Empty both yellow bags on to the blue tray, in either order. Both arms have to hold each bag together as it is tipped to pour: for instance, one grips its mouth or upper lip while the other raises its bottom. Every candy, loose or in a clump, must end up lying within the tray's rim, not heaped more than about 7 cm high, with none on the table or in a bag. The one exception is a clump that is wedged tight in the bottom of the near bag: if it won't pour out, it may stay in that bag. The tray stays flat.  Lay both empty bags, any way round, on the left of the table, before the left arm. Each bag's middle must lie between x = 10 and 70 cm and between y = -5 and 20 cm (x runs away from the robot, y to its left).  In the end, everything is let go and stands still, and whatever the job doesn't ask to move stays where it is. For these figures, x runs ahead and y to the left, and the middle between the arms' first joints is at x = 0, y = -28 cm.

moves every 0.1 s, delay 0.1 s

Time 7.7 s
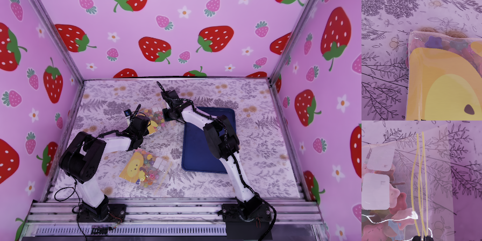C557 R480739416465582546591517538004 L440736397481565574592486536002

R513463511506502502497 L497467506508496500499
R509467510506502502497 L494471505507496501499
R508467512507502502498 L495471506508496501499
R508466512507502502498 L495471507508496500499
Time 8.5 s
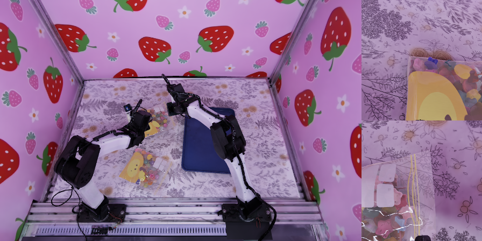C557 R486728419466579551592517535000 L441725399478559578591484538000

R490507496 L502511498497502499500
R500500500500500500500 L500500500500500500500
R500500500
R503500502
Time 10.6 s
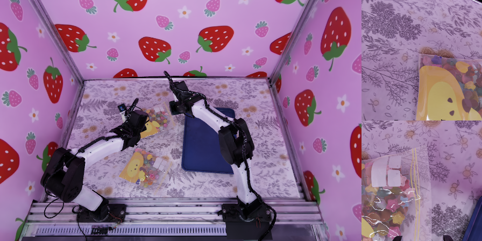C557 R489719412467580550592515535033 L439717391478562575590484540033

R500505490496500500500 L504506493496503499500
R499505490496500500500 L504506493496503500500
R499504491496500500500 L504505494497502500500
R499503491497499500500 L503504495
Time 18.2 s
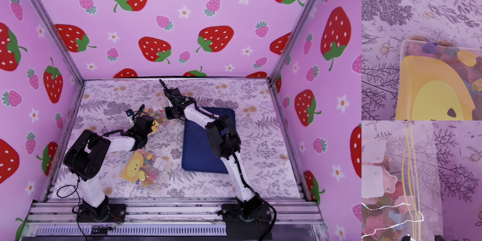C557 R482739418466582546591517538020 L442736400479559578589479540018

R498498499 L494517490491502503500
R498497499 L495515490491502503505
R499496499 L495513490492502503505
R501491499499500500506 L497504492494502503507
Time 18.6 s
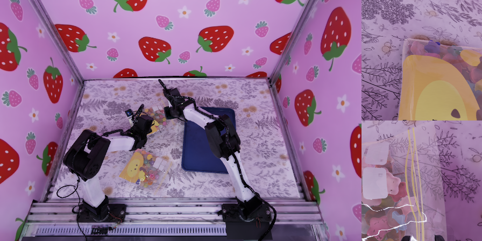C557 R481738418466582547591517537020 L442736400479560577589479541020

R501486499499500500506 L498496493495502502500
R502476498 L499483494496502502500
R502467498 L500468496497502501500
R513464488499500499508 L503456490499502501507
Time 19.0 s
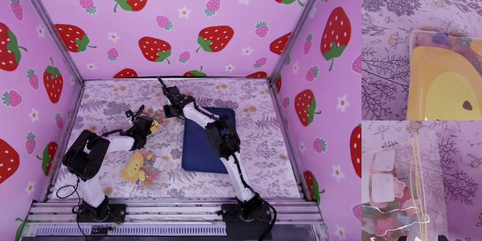C557 R481735418466581547591517537025 L441738398478564574589483541026

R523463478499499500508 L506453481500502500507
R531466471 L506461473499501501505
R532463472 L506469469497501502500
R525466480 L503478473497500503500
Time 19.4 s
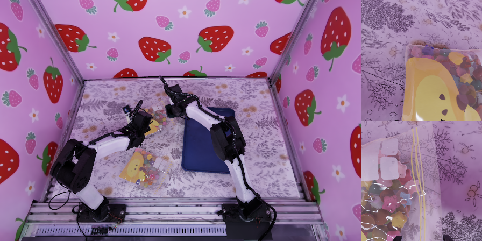C557 R484729413467583545592516536032 L442725395480562575590481540032

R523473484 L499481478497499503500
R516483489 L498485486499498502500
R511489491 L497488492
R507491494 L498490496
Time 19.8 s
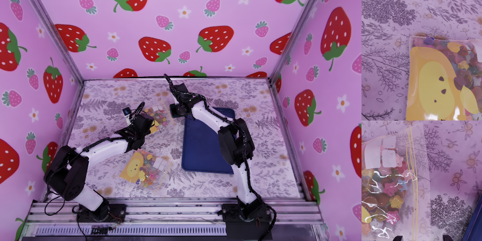C557 R489722409467582547592516536032 L444721388480564574590483539033

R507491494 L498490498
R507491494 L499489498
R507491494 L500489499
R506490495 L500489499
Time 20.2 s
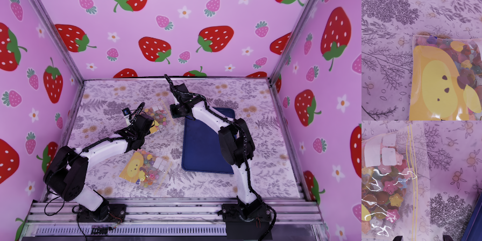C557 R490722409467582546592516536032 L443721387479565573590484540033

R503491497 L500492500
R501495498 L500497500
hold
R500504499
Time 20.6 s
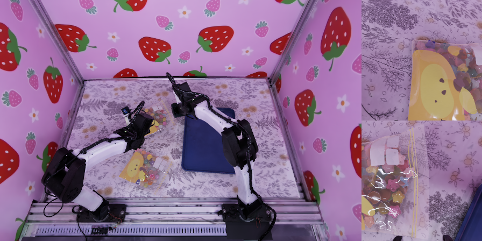C557 R491718408465581547591517538032 L443718387478564574590484540033

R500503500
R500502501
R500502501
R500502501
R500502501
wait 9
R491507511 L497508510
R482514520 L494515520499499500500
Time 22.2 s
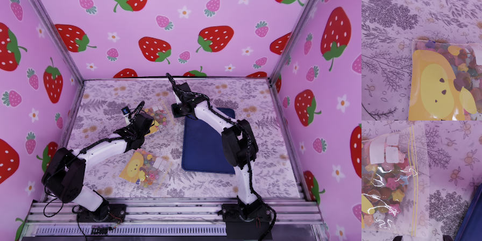C557 R491719408466582546591517538032 L443718387478564574590484540033

R475522528500499499500 L492523526
R474529527 L492527528500499500500
R477529523499498499500 L495524526
R480530517 L498526521502501498500
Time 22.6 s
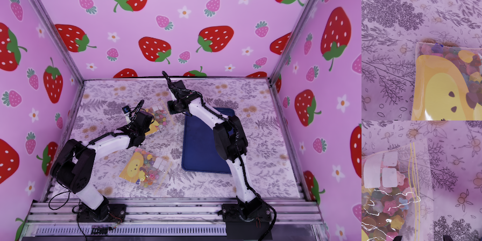C557 R485725417465582546591517538032 L440726394475565572589486544033

R483530511 L499525517502500498500
R486525506500497500500 L500521512
R488522504501497500500 L500522506
R489517504503497501500 L498521502
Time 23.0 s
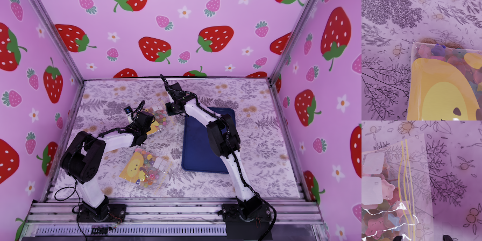C557 R483736420467584544591516538032 L440733399474564573588485544033

R489513504503498502500 L497521499
R491515501503498501500 L495523496
R493520497 L495522495
R495523495 L495520494
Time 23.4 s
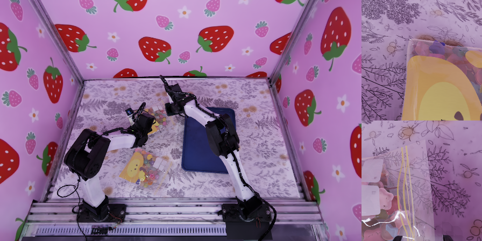C557 R482737422465582546591517539032 L441736400475563574588483544033

R494521495 L495519494
R494519496 L494518493
R495519495 L494519492
R495518494 L494519492497501501500
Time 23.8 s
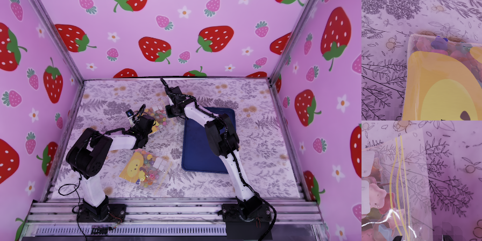C557 R482740422465582546591517539032 L441739400476562575588482544033

R495517494 L494518491496501501500
R495514495 L494518491495501502500
R495513494 L493518490495501502500
R495513494 L493518490494501502500
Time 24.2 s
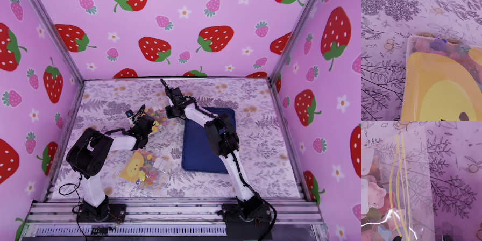C557 R482741422465581547590517539033 L441739400476561576588480544033

R496513494 L493518490494501502500
R496513494 L494518490494501502500
R496513494 L494517490494501503500
R496512494 L494517490493501503500
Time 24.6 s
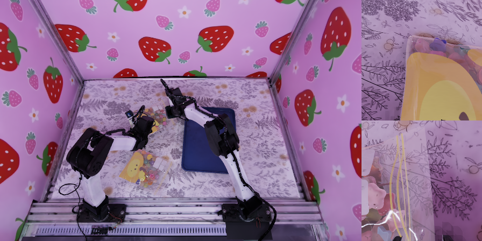C557 R482742422464581547590517539033 L441739400476560577587478543033

R497512493498498499500 L494517490493502503500
R498512493497499499500 L494516489492502503500
R498512493497499499500 L495516489492502503500
R499512493496499498500 L495517489492502504500
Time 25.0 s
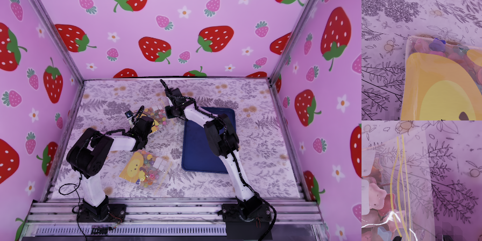C557 R481742422464580549590516540033 L441739401477559577587478543033

R499512493496499498500 L495517489492501504500
R498502494496499498500 L496507492492501503500
R496493496496499498500 L496497494492501503500
R495489496496499498500 L495493494493501503500
R494485495497499499500 L492489492493501503500
R494488494 L491492491495501502500
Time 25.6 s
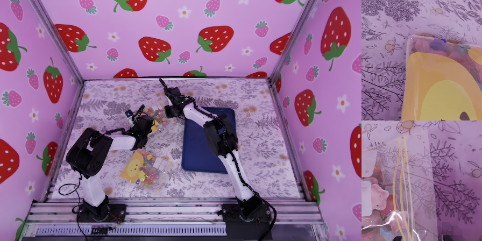C557 R481741422465581547590516540033 L440739400476562575588481544033

R495490496 L491494492497501501500
R497494498 L495496496
R497498498 L497498497
R498501498 L499501498
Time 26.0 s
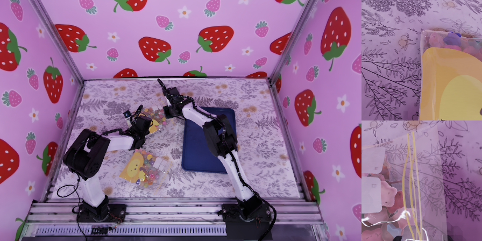C557 R480741421465582546590516540033 L438740398475564572588484544033

R498504497 L499503498
R499507497 L499506497
R499508496 L499507496
R500511494 L499510495
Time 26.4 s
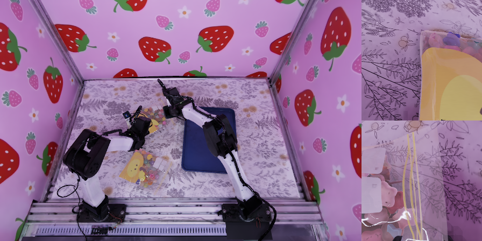C557 R479741422465581547590516541033 L438740398476563574588482544033

R502514492 L500512494
R504515491496500499500 L500513494497501501500
R505515490495500498500 L500513493496502501500
R505515489494500497500 L500513493496502502500
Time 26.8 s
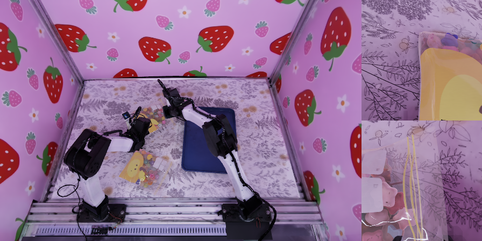C557 R478741423463578550590516541033 L437740399475561575587481544033

R506515488493500497500 L500513492495502502500
R506515488493500497500 L500512492495502502500
R506515488494500497500 L500512492494502502500
R506515488493500497500 L500513492494502502500
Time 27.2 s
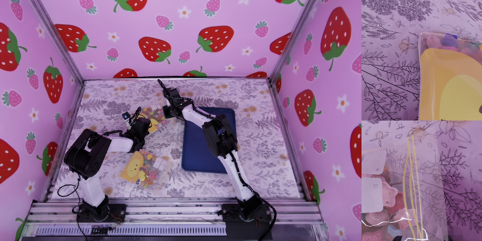C557 R478741423463578550590516541033 L437740399475560576587480544033

R506515488493500497500 L500512492494502502500
R506515488493500497500 L500512492494502502500
R507515488493500497488 L501513492494502502487
R507516488493500497488 L501513492494502502487
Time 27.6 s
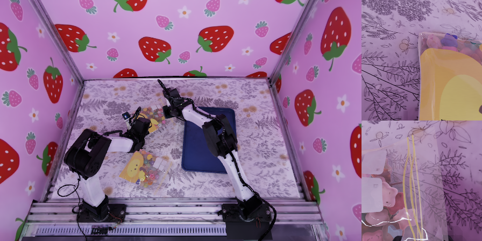C557 R478741423462578550590516541033 L437740399475560576587480544033

R508516488493501496472 L501514492494502502472
R511517489493501496479 L499514491494501503479
R513517490493502495494 L497515490493501504493
R512516490493502496500 L496515489493500504500
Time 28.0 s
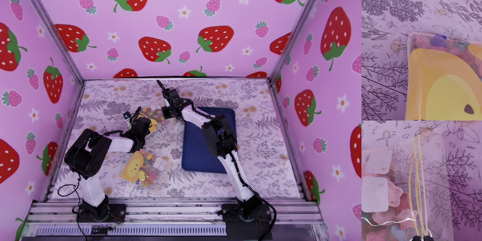C557 R477741422461577550589517543004 L439740400478559577588477542003

R512516490493502496500 L496515489493500504500
R512515490493502496500 L496515489493500504500
R513507493493502496497 L493506491493500504499
R515499497493502496497 L490498493493500504499
R516487497496502498497 L493486493495500505499
R518475498499502499497 L495476492498500506499
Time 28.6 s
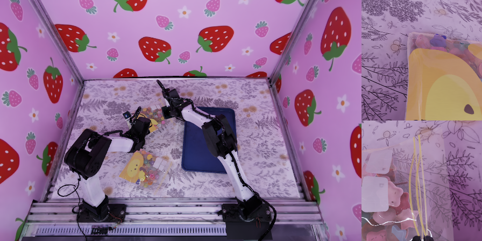C557 R477741422461578549589517543004 L439739399478560577588478542003

R524463497 L503463493500499505499
R532451499 L512451496501499505499
R532452505501503499497 L510454501503498504499
R527455510503504501497 L505458505506497502499
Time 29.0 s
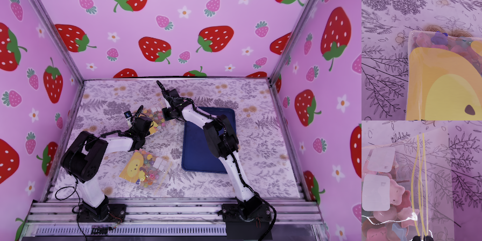C557 R478740418462581544588518544004 L440737396477565572590486542002

R520458513506504502498 L499463507509496500499
R516458515507504503498 L497465508510496500499
R516458516508504503498 L497465508510496500499
R516458517508504503498 L498465509510496500499
